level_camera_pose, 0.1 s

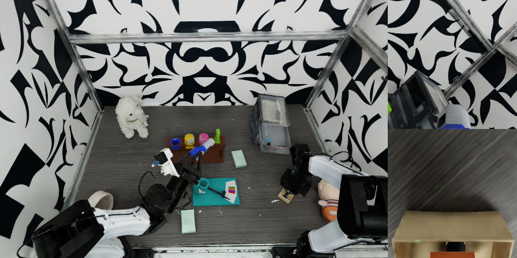R 389 858 370, 4 100 3, 75 -1 -66, 12. L 5 621 390, 49 -23 84, 52 -70 -49, 40. Camera 889, 0 78 63, 100 0 0
R597715342504600503575499434012 L501655348549477584552430451040

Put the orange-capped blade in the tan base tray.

R596715342503600504575500434000 L501655348549477584552430451000
